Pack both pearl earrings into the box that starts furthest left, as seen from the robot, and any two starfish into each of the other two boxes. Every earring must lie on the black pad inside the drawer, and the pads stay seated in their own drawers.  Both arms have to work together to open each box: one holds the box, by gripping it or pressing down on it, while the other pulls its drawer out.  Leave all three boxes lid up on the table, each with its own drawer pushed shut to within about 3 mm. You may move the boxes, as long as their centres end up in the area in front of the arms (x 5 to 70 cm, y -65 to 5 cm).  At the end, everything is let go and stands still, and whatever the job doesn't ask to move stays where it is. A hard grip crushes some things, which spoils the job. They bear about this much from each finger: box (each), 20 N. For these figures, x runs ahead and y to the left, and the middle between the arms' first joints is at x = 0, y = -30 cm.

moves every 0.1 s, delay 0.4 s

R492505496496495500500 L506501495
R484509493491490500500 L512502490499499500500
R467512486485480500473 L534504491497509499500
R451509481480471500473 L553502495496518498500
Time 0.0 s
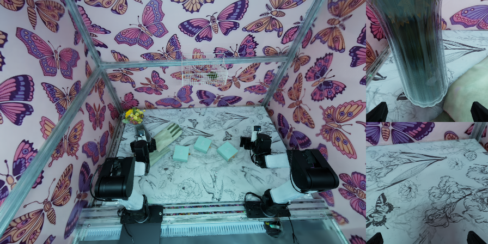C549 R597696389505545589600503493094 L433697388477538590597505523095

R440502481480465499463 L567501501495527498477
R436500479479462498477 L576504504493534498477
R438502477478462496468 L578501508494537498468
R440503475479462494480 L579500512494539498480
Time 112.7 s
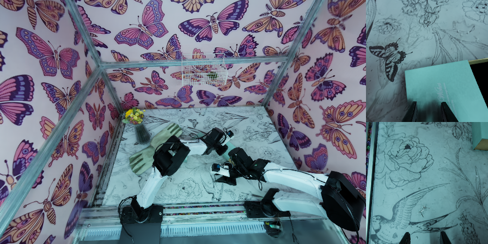C549 R535704323434575501501500600035 L563711380567567532547495412028

R502506499 L501481501501500499500
R502507498 L495477506500499500500
R503507498 L488477511498497502500
R503507498 L476483525497494505476
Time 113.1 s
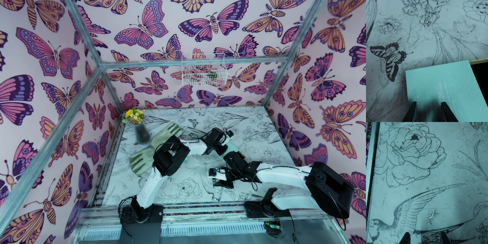C549 R535707323435576499501502600035 L563711380566567533548496412028

R502505499 L463489539496491507476
R501503500 L455497546495489508484
L453504544495490509500
L469503533497493506500
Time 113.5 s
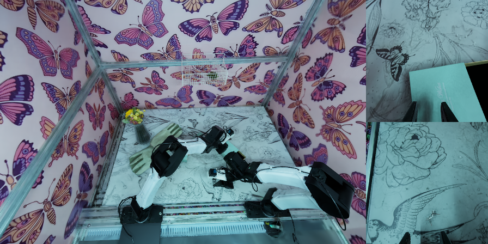C549 R536708322435576499501502600035 L560705383564569534551495414008

L484503524500496503500
L495506513
L501510505
L502511503
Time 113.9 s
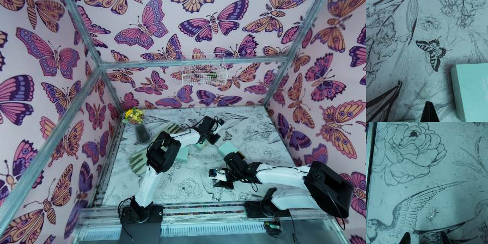C549 R536709322436577500502502600035 L546701398556572540562496421000

L503511503
L502511503
L502511503
L502512501
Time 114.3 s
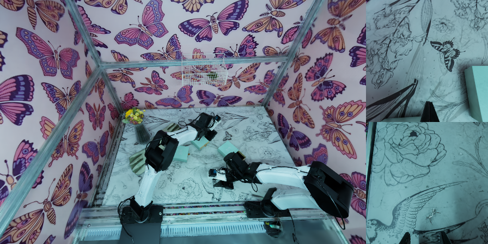C549 R536709322436577500502502600035 L545700400556572542563497422000

L501512499
L500508499
hold
L500498501
L501497500
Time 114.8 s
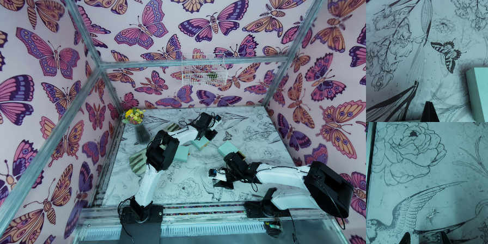C549 R536709322436577500502502600035 L545703400555573540562497422000

L501498500
hold
hold
hold
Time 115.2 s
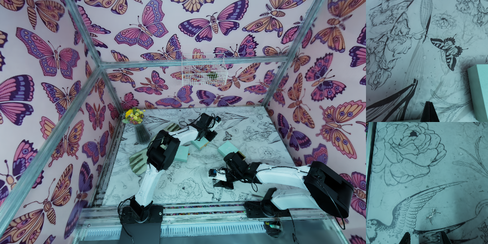C549 R536709322436577500502502600035 L545704400555573540562497421000

hold
R492500505501506501500
R485501510502513503500
R482505509503513503500
R484507509503511503500
R487506509504506504500
R490505509504503505500
R495506504503501503500
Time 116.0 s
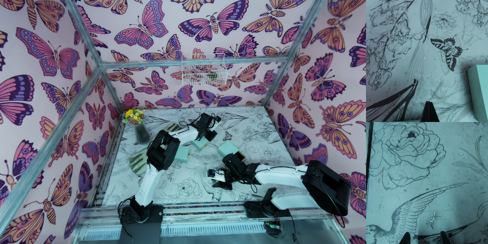C549 R533711322436577503507502600035 L545703400555573540562497421000

R500507500501500500500
R499503501
R500503500
R500503500
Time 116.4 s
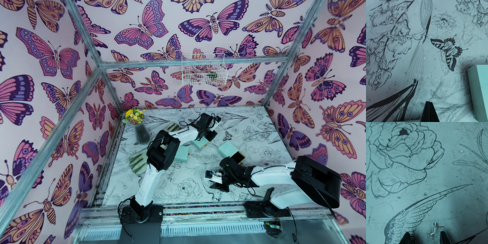C549 R532715322436577505511502599035 L545703400555573540562497421000

R501503500
R501503499500500499495
R502503499500500499495
R502503499500500499492
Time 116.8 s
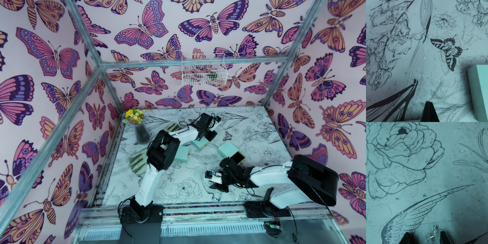C549 R531715322436576506511502599035 L545703400555573540562497421000

R502503499500500499492
R502502499500500499492
R503502500500500499492
R503502500500500498492
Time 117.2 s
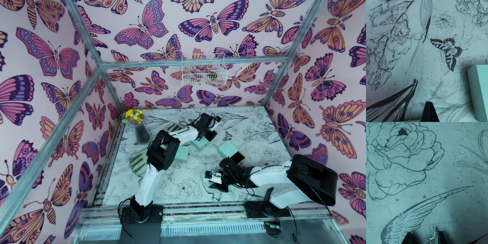C549 R531715322435576506510502599027 L545703400555573540562497421000

R503502500499500499492
R503502500500501498493
R503502500500501498494
R502502500500500498495
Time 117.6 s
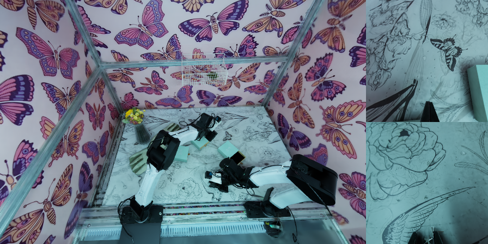C549 R531715322435576505510502599015 L545703400555573540562497421000

R503502501500501498495
R503502501500501499495
R503502501500501499495
R508501496497501495506
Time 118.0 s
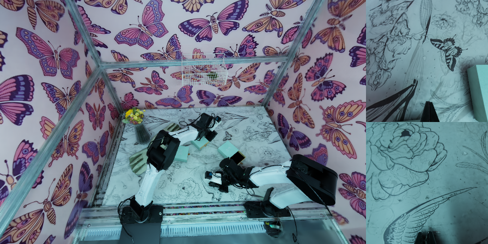C549 R531715322435576505510502600008 L545703400555573540562497421000

R513499491495500492500
R507487496498500496500
R498476502501500501500
R492477504502499504500
R487478506503499506500
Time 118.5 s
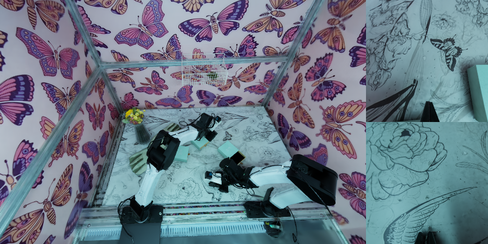C549 R532715321437577505510503599008 L545703400555573540562497421000

R486481506503499507500
R486482506503499507500
R485481507503499508500
R484481507503498509500
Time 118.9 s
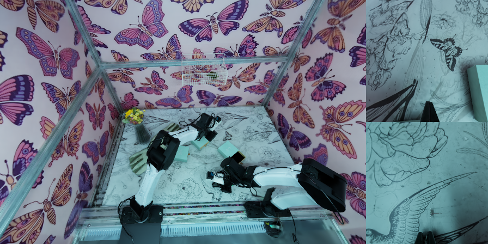C549 R535714321442581504512503599008 L545703400555573540562497421000

R485482506503498508500
R488487503502498507500
R492492502501499505500
R495496501500499503500
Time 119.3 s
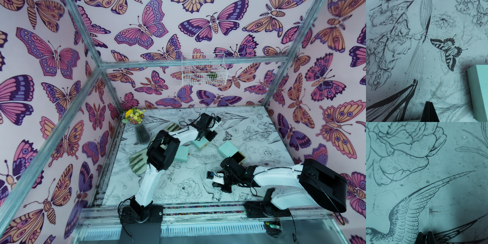C549 R534712321440580505512502599008 L545703400555573540562497421000

R497498500
hold
hold
hold
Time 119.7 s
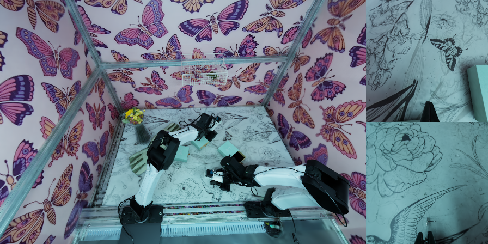C549 R532710322436577505511502599008 L545703400555573540562497421000

hold
hold
hold
hold
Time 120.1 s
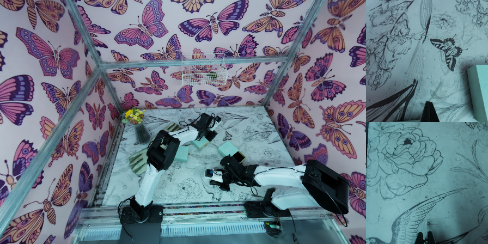C549 R531709322436577505510502599008 L545703400555573540562497421000

hold
R501502500
R501502500
R508500501499502497500
R515499503498504495500
R529495510497509493500
R541492518496514492500
R550490526496517491500
R554491528495519490500
R555492529495519491500
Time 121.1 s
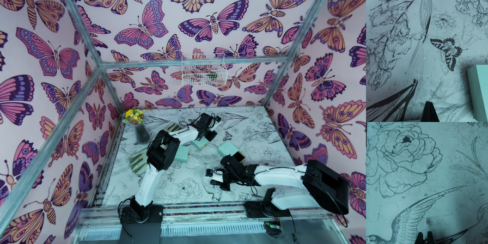C549 R534708323438578506514503599008 L545703400555573540562497421000

R554492529495519492500
R553494531495519492500
R551494533495520493500
R548499535497519494500
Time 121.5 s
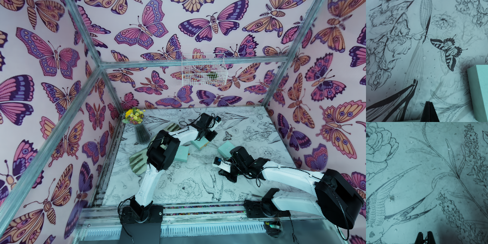C549 R548703337445581520537503593008 L545703400555573540562497421000

R546504537499519495500
R533512523498513496500
R521515512497508497500
R510510504498503498500
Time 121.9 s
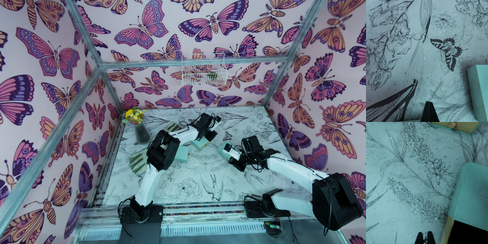C549 R563699352455584531560502580008 L545703400555573540562497421000

R506506501
R504502500
R503502499
R503502499
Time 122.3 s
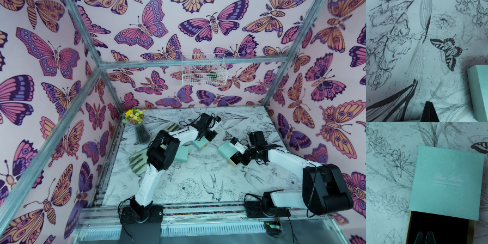C549 R571703358461586533569503573008 L545703400555573540562497421000

R503502499
R503502498
R503502498
R502502498
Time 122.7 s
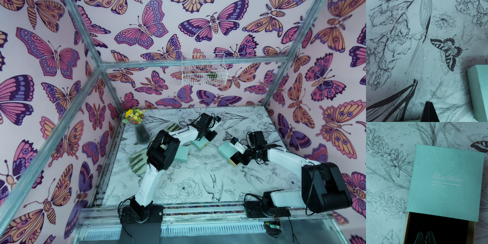C549 R571703358461586534569503572008 L545703400555573540562497421000

R501502498
R501502498
R500502498
R500502498
R499504501501501500500 L500500500500500500506
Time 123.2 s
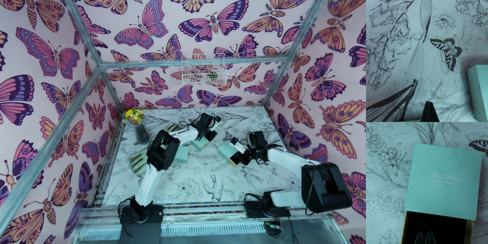C549 R572703359462586534569502572008 L545703400555573540562497421000

R498507505
R497510508503501501500
R496512510504500501500
R497514503501500501500
R498514498498500500500
R499510498
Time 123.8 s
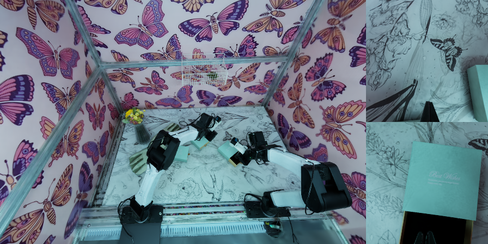C549 R572705359463586535569501572008 L545703400555573540562497421000

R498506498
R498502500 L506503496500503499500
R498501500 L513505492500506499500
R498501500500501501515 L527514483500512499500
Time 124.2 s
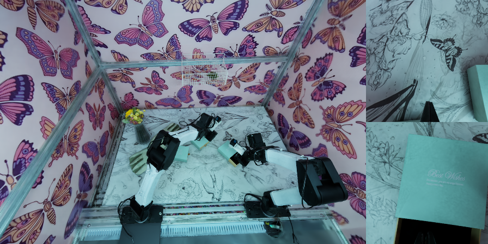C549 R572709359463587534569502572008 L545703400555573540562497421000

R498501500500501501515 L540523475501517499500
R499496495498500500510 L541531474501514499500
R500490490495500500500 L533537476500509500500
R499478488494503500500 L518536480499504501500
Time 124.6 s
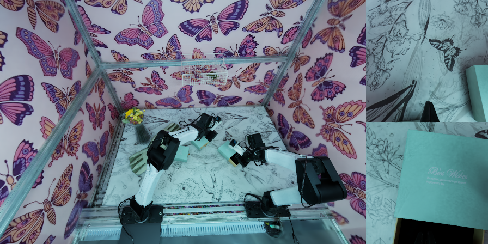C549 R572710359463587534569501572012 L547702399557573539560496420000

R498464490495506499500 L509534483498502502500
R488464490500517500500 L501531489497500503500
R480474486502528500500 L497529494497499504500
R469490474502536502500 L494527497497499504500
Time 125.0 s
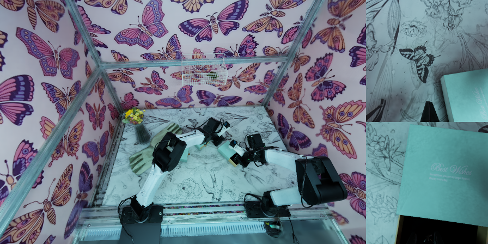C549 R572709357464588531570504571022 L560707391563571532548497413000

R466501470502543503500 L494525497497499504500
R464507468503544505500 L494525497497499503500
R462506471506545506500 L495525497497499503500
R461508470506542506500 L495523497497499503500
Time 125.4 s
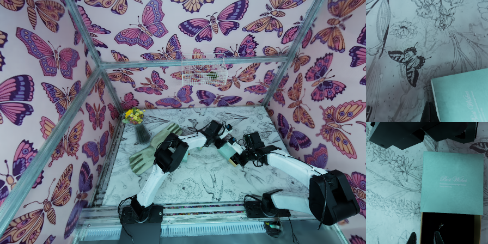C549 R561700350469587539580502560022 L561709390563571532547497412000

R460510467505539505500 L496516497498499503500
R461506470505537506500 L498505499
R463503472505536506500 L499498501
R470502478504521502500 L500497501
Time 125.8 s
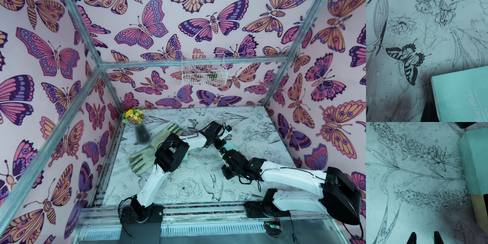C549 R547705336480587544592501540022 L561714389562572530548496412000

R475501483502505498500 L500497500
R488497494502500497500 L500497500
R497495500503499497500 L500497500
R502495503503501497500 L500497500
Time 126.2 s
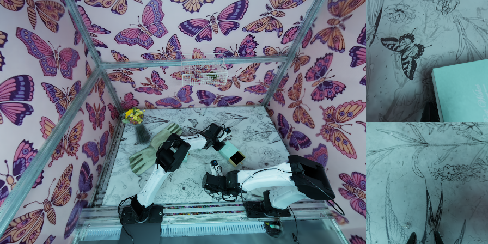C549 R531710324489587548598503517022 L560716389561574530548496413000

R503496503503501497500 L500497500
R503496504503501497500 L500497500
R502495504503501498500 L500497500
R502496503503500498500 L500497500
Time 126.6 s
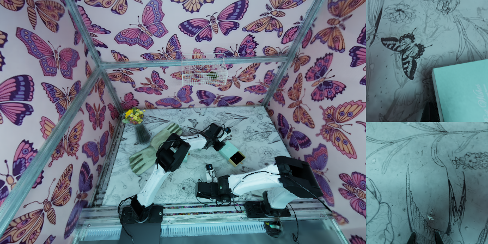C549 R527710321488587548598503518022 L560716389560574530548496413000

R502497503 L500497500
R501498502 L500497500
L500498500
L500498500
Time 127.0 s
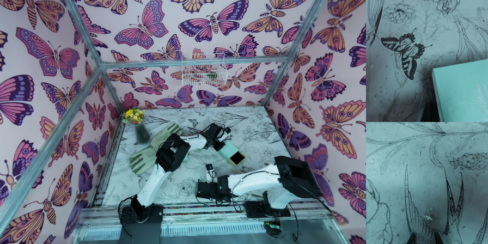C549 R528709322490587549598502518022 L560716389560574530548496413000

L500498500
L501498500
L501498500
R498503504499499501500 L500498500
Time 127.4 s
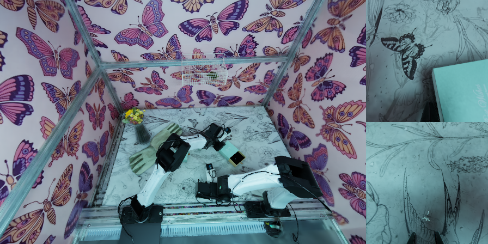C549 R528709322491586550598500518022 L560716389560574530548496413000

R495506508499498502500 L500498500
R495511510 L500498500
R496516510 L500498500
R498519505499499502500 L500498500
R499519501 L500498500
R502516499498500501500 L500498500
R505514498498500499500 L500498500
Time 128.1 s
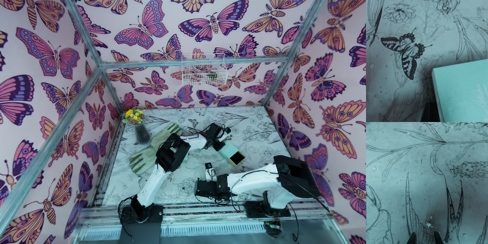C549 R527710325490585551598501518022 L560716389560574530548496413000

R505510498 L501497500
R505508499 L501498500
R504507499 L500498501
R504506499
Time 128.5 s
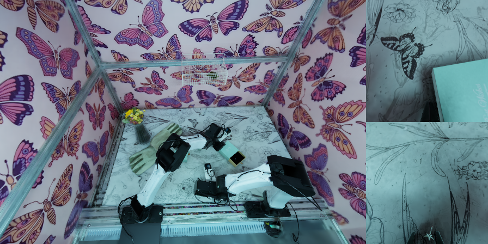C549 R527714325490585551598500519022 L560716388560574530548496413000

R504506499498500500495
R504506499498500500495
R503505499498500500492
R502504498498500500493
R503504498498500499494
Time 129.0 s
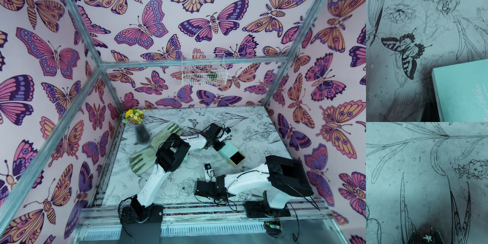C549 R527715325490586551598500519020 L560716389561574530548496413000

R504504498499500498495
R505503498499500498495
R504503498499500498495
R504503498499500498495
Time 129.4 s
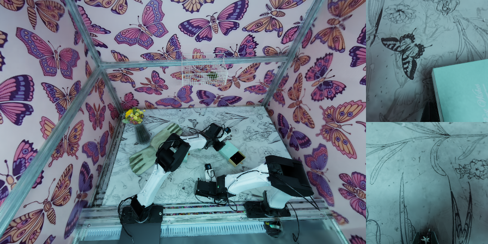C549 R527715325489585551598502518009 L560716389561574530548496413000

R504503498499500498495
R509498497498500496506
R514493496498500493500
R509485497498500496500
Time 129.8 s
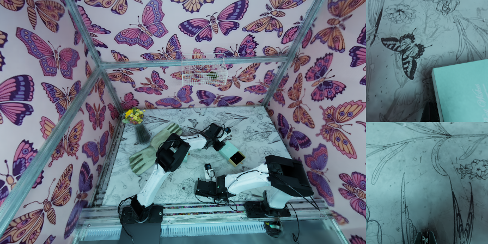C549 R527715325489585551598502518009 L560716389561574530548496413000

R502478499499500499500
R496478501
R490478503502500505500
R486480504503500506500
R485481505503500507500
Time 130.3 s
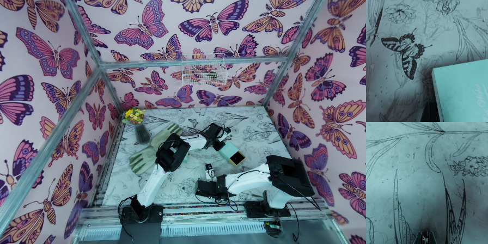C549 R531715324494587548598497518009 L560716389561574530548496413000

R484481505504500507500
R483481506504500508500
R485483505504500507500
R490489504503500505500
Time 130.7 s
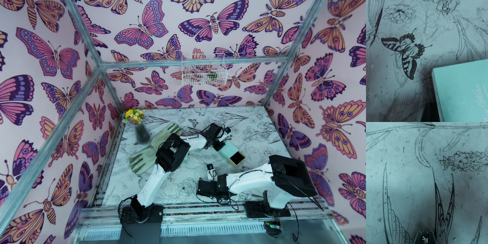C549 R532715324496588547598494519009 L560716389561574530548496413000

R495495503503500502500
R498498503
R499499502
hold
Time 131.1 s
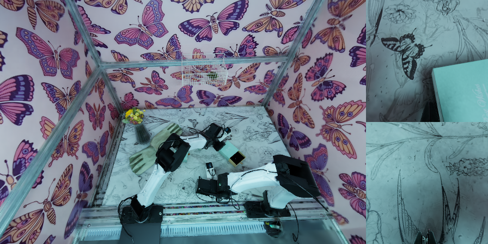C549 R528710324491587548598500518009 L560716389561574530548496413000

hold
hold
hold
hold
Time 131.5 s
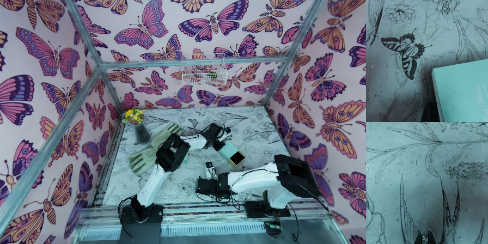C549 R529710325491586550598500518009 L560716389561574530548496413000

R504496502499498499500
R509492505499496498500
R522486515499490497500
R535482524498485497500
R550486532497480496500
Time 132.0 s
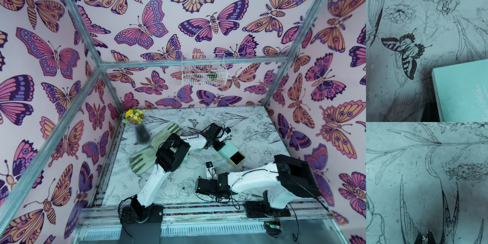C549 R529710325491586550598500518009 L560716389561574530548496413000

R552490533497476496500
R550494534497473497500
R546496533497471498500
R544498534498472500500
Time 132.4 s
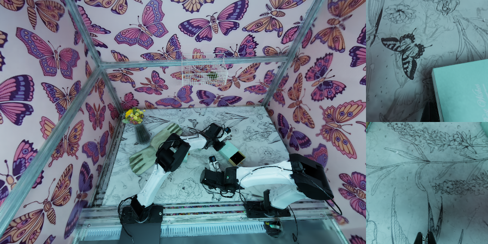C549 R538703334488585551597500524009 L560716389561574530548496413000

R542500535499472502500
R537503536502473503500
R532504539505474504500
R522512526502486504500
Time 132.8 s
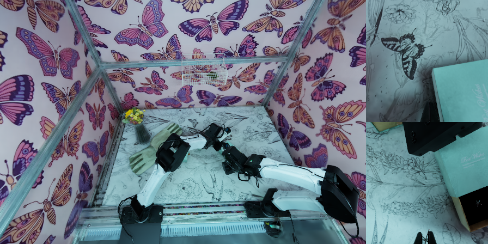C549 R559699350484586548594498534009 L560716389561574530548496413000

R516516515498499504500
R502509507499501505500
R496505504500500505500
R494501503501499505500
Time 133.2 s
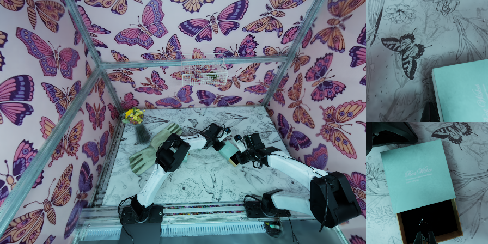C549 R578702361482587545591498542009 L560716389561574530548496413000

R493501502501498505500
R493502500500498505500
R493502500500498505500
R494503499500498504500
